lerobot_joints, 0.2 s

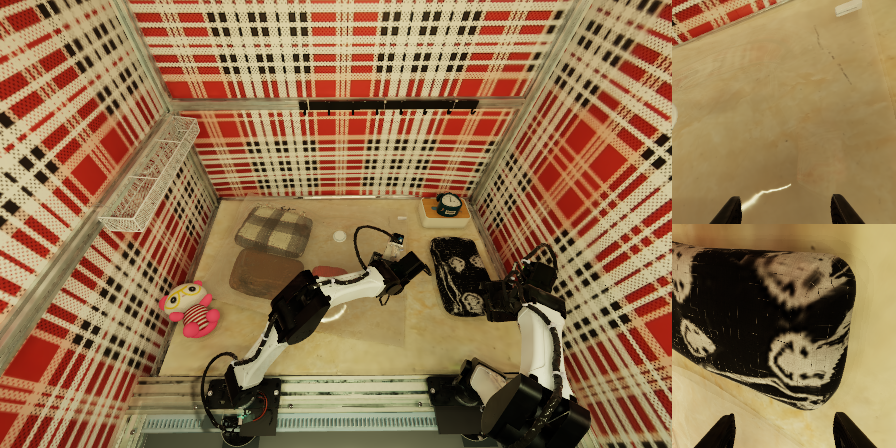R joints -32 58 43 -51 -14 56, 217 -392 130, 46 -1 -89, -88 -7 -46, 57. L joints -61 130 103 -29 -47 -29, 373 -104 107, 81 1 -59, -17 -95 -25, 52. Camera -119 54 892, 63 -1 -77, -1 -100 0
{"right_j1.pos": -32.1, "right_j2.pos": 57.6, "right_j3.pos": 43.4, "right_j4.pos": -51.3, "right_j5.pos": -14.1, "right_j6.pos": 56.1, "right_grip.pos": 62, "left_j1.pos": -61.0, "left_j2.pos": 130.0, "left_j3.pos": 102.9, "left_j4.pos": -29.4, "left_j5.pos": -46.6, "left_j6.pos": -29.2, "left_grip.pos": 56}

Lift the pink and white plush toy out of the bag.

{"right_j1.pos": -31.1, "right_j2.pos": 52.6, "right_j3.pos": 42.6, "right_j4.pos": -53.8, "right_j5.pos": -15.9, "right_j6.pos": 45.8, "right_grip.pos": 63, "left_j1.pos": -60.0, "left_j2.pos": 120.5, "left_j3.pos": 91.8, "left_j4.pos": -28.3, "left_j5.pos": -41.5, "left_j6.pos": -35.6, "left_grip.pos": 57}
